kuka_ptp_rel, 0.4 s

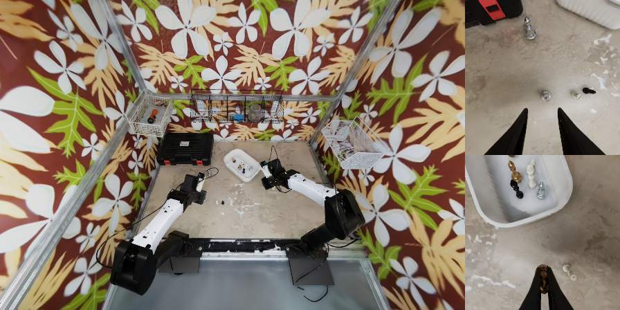R joints 26 90 57 -30 1 0, 333 -137 88, 41 20 -89, 44 -90 0, 11. L joints -15 59 36 -37 0 2, 247 236 99, 48 -14 -87, -30 -95 -1, 46. Camera -116 66 895, 63 -1 -78, 0 -100 1

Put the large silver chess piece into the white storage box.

R: GRIP(0.0)
L: PTP_REL {A1 -0.37, A2 -0.67, A3 -0.36, A4 -0.29, A5 -0.04, A6 -0.28}
L: GRIP(46.5)
